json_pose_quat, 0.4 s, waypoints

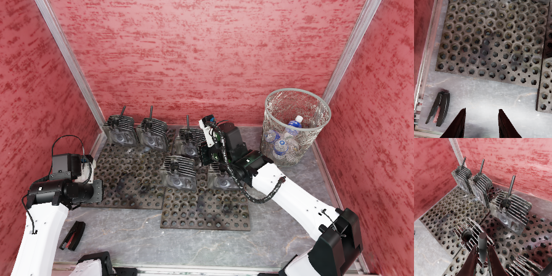R 355 1 297, 64 60 -48, 60 -78 -19, 8. L 218 345 205, 48 8 -87, 16 -99 0, 35. Camera -134 -41 882, 67 2 -74, 3 -100 0
{"right": {"position": [0.355, 0.001, 0.297], "rotation": [0.238, -0.828, -0.230, -0.452], "gripper": 0.008}, "left": {"position": [0.218, 0.345, 0.205], "rotation": [0.019, -0.965, -0.079, -0.250], "gripper": 0.035}}

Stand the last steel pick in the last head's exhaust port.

{"right": {"position": [0.357, 0.005, 0.306], "rotation": [0.246, -0.818, -0.228, -0.466], "gripper": 0.000}, "left": {"rotation": [0.020, -0.965, -0.080, -0.250], "gripper": 0.036}}
